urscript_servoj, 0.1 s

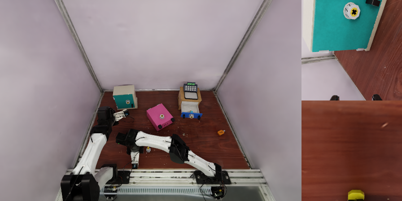R joints 75 147 136 -78 1 -109, 143 170 18, 0 1 -100, -3 100 1, 0. L joints 2 61 45 -16 -1 74, 348 318 196, 83 4 -55, -52 -28 -81, 35. Camera -112 59 873, 64 1 -77, 0 -100 -2
servoj([1.3131, 2.5717, 2.3754, -1.3643, 0.0203, -1.9015]) # right
rq_move(255) # right
servoj([0.0312, 1.0686, 0.7840, -0.2860, -0.0222, 1.3000]) # left
rq_move(163) # left

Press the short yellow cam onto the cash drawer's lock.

servoj([1.3130, 2.5721, 2.3723, -1.3590, 0.0192, -1.9016]) # right
rq_move(149) # right
rq_move(161) # left
